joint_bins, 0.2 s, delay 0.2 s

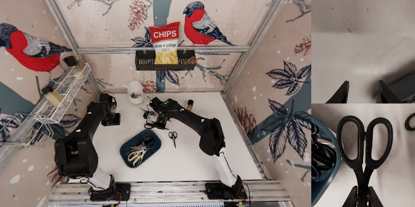R joints 45 132 121 -69 -3 -29, 348 42 85, 8 16 -98, 95 -31 2, 14. L joints 5 96 77 -58 2 0, 351 324 123, 22 0 -98, 7 -100 2, 43. Camera -51 62 796, 64 0 -77, -1 -100 -1

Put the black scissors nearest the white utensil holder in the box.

140 128 135 121 118 93 1 128 128 128 128 128 128 130
